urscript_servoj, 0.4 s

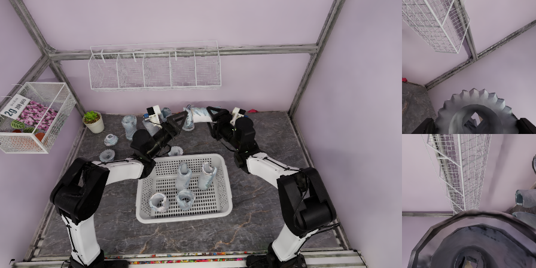R joints 19 96 58 39 -18 90, 470 -95 285, 81 59 0, 0 0 -100, 56. L joints -28 111 62 65 18 -67, 461 4 286, 67 -70 25, -48 -16 86, 69. Camera -116 -50 876, 64 -1 -77, -3 -100 -1
servoj([0.3250, 1.6816, 1.0043, 0.6865, -0.3118, 1.5794]) # right
rq_move(94) # right
servoj([-0.4803, 1.9444, 1.0744, 1.1312, 0.3187, -1.1696]) # left
rq_move(56) # left

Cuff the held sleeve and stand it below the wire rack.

servoj([0.3247, 1.6830, 1.0020, 0.6906, -0.3263, 1.5796]) # right
rq_move(211) # right
servoj([-0.4974, 1.9864, 1.1289, 1.1067, 0.3421, -1.1742]) # left
rq_move(175) # left
